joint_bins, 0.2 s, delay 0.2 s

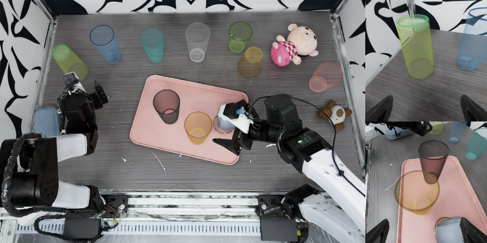R joints 26 60 34 -15 -37 -28, 220 -88 164, 28 80 -53, 94 -33 1, 90. L joints 2 92 21 48 -18 -5, 381 369 85, 86 34 -38, 34 -94 -4, 90. Camera 2 1 873, 31 3 -95, 0 -100 -3

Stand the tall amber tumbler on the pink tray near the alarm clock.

131 132 127 132 129 129 255 128 128 128 128 128 128 255
